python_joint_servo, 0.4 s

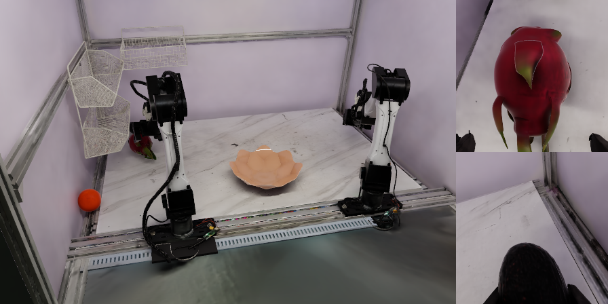R joints -25 106 48 31 -12 3, 460 -468 84, 88 -17 -44, -25 -96 -13, 50. L joints 4 103 68 -21 -20 -4, 441 391 88, 50 37 -78, 31 -92 -23, 92. Camera -787 325 742, 84 -17 -51, -20 -98 0
right.servo_j([-0.434, 1.847, 0.838, 0.548, -0.213, 0.061])
right.gripper.move(0.050)
left.servo_j([0.063, 1.791, 1.188, -0.361, -0.342, -0.069])
left.gripper.move(0.092)

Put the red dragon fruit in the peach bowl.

right.servo_j([-0.352, 1.717, 0.736, 0.498, -0.143, 0.080])
right.gripper.move(0.044)
left.servo_j([0.079, 1.846, 1.216, -0.325, -0.334, -0.053])
